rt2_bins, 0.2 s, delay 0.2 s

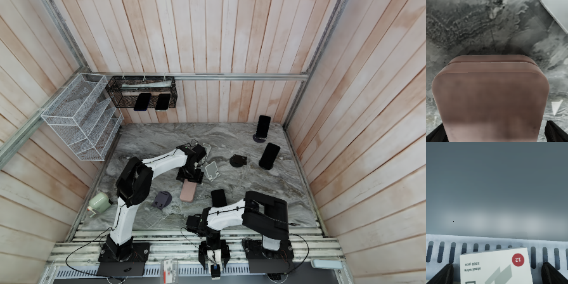R -52 -73 16, -64 -4 -77, -6 100 0, 78. L 316 43 27, -1 1 -100, -19 -98 0, 85. Camera -128 -63 888, 64 -1 -77, -2 -100 0

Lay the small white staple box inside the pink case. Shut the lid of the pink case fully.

0 128 128 128 128 128 128 42 128 128 128 128 128 128 22
